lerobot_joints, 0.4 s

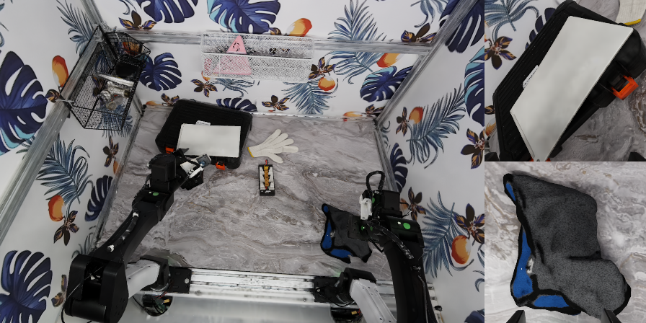R joints -7 50 45 -67 0 0, 172 -327 137, 30 -5 -95, -13 -99 1, 51. L joints -9 67 37 1 9 50, 362 227 184, 83 -27 -48, -55 -56 -63, 90. Camera -90 38 944, 52 2 -85, 6 -100 1
{"right_j1.pos": -6.8, "right_j2.pos": 49.5, "right_j3.pos": 45.1, "right_j4.pos": -67.3, "right_j5.pos": 0.5, "right_j6.pos": -0.2, "right_grip.pos": 55, "left_j1.pos": -8.9, "left_j2.pos": 66.8, "left_j3.pos": 37.1, "left_j4.pos": 0.7, "left_j5.pos": 8.7, "left_j6.pos": 50.3, "left_grip.pos": 96}

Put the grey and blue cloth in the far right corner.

{"right_j1.pos": -6.8, "right_j2.pos": 49.5, "right_j3.pos": 45.1, "right_j4.pos": -67.3, "right_j5.pos": 0.5, "right_j6.pos": -0.2, "right_grip.pos": 56, "left_j1.pos": -9.4, "left_j2.pos": 63.6, "left_j3.pos": 36.7, "left_j4.pos": -3.9, "left_j5.pos": 7.0, "left_j6.pos": 43.6, "left_grip.pos": 97}
